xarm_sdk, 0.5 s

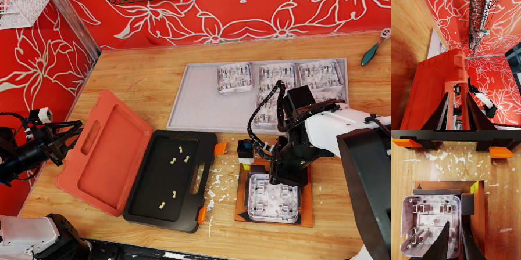R 229 -138 43, -4 47 -88, 100 2 -4, 21. L 250 309 195, 70 -71 -13, -1 -19 98, 32. Camera -92 -191 705, 53 32 -79, 19 -95 -26
right.set_servo_cartesian([229.5, -137.7, 43.3, -177.4, -27.9, 89.8])
right.set_gripper_position(193)
left.set_servo_cartesian([250.3, 309.3, 194.7, 97.6, -8.3, 43.6])
left.set_gripper_position(289)

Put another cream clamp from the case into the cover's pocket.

right.set_servo_cartesian([194.1, -21.8, 88.1, -179.1, -24.2, 121.4])
right.set_gripper_position(203)
left.set_servo_cartesian([250.3, 309.5, 194.6, 97.6, -8.2, 43.6])
left.set_gripper_position(294)
